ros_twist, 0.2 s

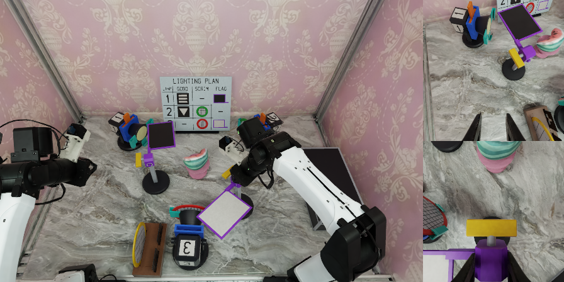R 287 -135 197, 23 27 -94, 71 -71 -3, 34. L 269 294 283, 62 -17 -76, -26 -96 0, 27. Camera -127 -39 879, 63 -1 -77, -1 -100 1

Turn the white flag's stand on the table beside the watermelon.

right_twist: {linear: {x: -0.018, y: 0.004, z: -0.002}, angular: {x: -0.05, y: 0.04, z: -0.59}}
right_gripper: {position: 0.000}
left_twist: {linear: {x: 0.000, y: 0.000, z: 0.000}, angular: {x: 0.00, y: 0.00, z: 0.00}}
left_gripper: {position: 0.026}
